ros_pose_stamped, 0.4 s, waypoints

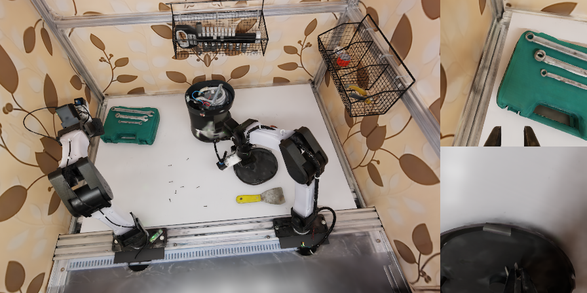R 271 -116 35, -2 -1 -100, 93 37 -2, 4. L 424 474 173, 69 13 -71, 18 -98 -1, 19. Camera -190 -1 956, 52 -2 -86, -8 -100 -2
right_pose: {position: {x: 0.2705, y: -0.1155, z: 0.0350}, orientation: {x: -0.560, y: -0.829, z: 0.009, w: 0.004}}
right_gripper: {position: 0.0039}
left_pose: {position: {x: 0.4239, y: 0.4742, z: 0.1735}, orientation: {x: -0.922, y: -0.082, z: -0.376, w: 0.039}}
left_gripper: {position: 0.0193}

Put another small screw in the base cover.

right_pose: {position: {x: 0.2750, y: -0.1156, z: 0.0318}, orientation: {x: -0.558, y: -0.830, z: -0.003, w: -0.001}}
right_gripper: {position: 0.0183}
left_pose: {position: {x: 0.4237, y: 0.4742, z: 0.1734}, orientation: {x: -0.922, y: -0.082, z: -0.376, w: 0.039}}
left_gripper: {position: 0.0189}
